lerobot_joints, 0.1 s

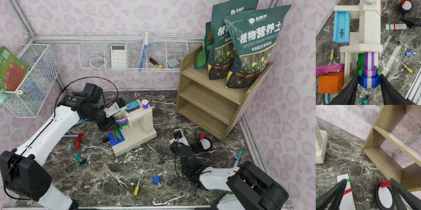R joints 40 79 16 41 41 -12, 316 -187 105, 96 -6 -29, 7 -90 43, 94. L joints -17 93 89 -62 19 38, 340 139 203, 25 -43 -87, -86 -51 0, 44. Camera -122 -55 879, 64 0 -77, -1 -100 -1
{"right_j1.pos": 40.0, "right_j2.pos": 78.6, "right_j3.pos": 15.6, "right_j4.pos": 41.1, "right_j5.pos": 41.4, "right_j6.pos": -11.7, "right_grip.pos": 100, "left_j1.pos": -17.4, "left_j2.pos": 93.3, "left_j3.pos": 88.5, "left_j4.pos": -62.3, "left_j5.pos": 19.1, "left_j6.pos": 38.3, "left_grip.pos": 46}

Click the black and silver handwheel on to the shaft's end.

{"right_j1.pos": 35.6, "right_j2.pos": 74.7, "right_j3.pos": 14.1, "right_j4.pos": 30.0, "right_j5.pos": 41.6, "right_j6.pos": 2.8, "right_grip.pos": 100, "left_j1.pos": -17.4, "left_j2.pos": 93.7, "left_j3.pos": 89.1, "left_j4.pos": -62.3, "left_j5.pos": 19.6, "left_j6.pos": 38.5, "left_grip.pos": 0}
